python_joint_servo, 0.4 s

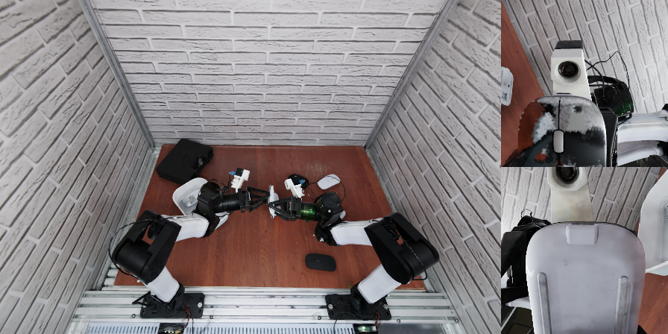R joints 26 94 30 70 -58 76, 266 -19 201, 11 99 4, 32 1 -95, 56. L joints -27 93 37 61 54 -74, 288 5 224, 15 -99 5, -33 -1 94, 83. Camera -118 60 881, 63 -1 -77, 0 -100 1
right.servo_j([0.457, 1.632, 0.521, 1.213, -1.013, 1.323])
right.gripper.move(0.056)
left.servo_j([-0.474, 1.624, 0.645, 1.068, 0.948, -1.292])
left.gripper.move(0.083)

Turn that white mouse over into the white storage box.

right.servo_j([0.458, 1.632, 0.521, 1.213, -1.012, 1.323])
right.gripper.move(0.049)
left.servo_j([-0.504, 1.672, 0.678, 1.040, 0.886, -1.268])
